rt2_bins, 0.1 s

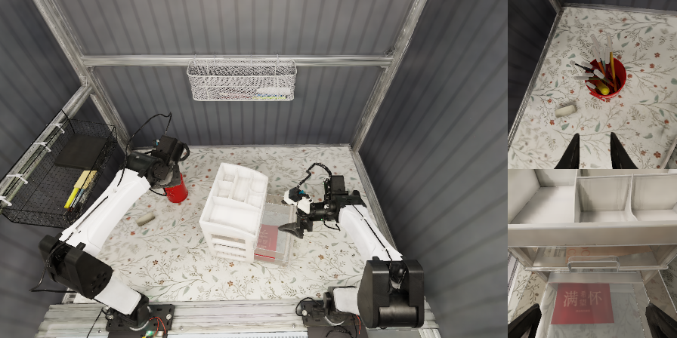R 259 -158 183, 17 88 -44, 98 -21 -4, 96. L 370 247 249, 51 34 -79, 30 -93 -21, 30. Camera -118 -56 886, 63 -1 -77, -2 -100 -1

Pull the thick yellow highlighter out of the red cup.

0 128 128 128 128 128 128 0 131 128 123 127 129 131 175
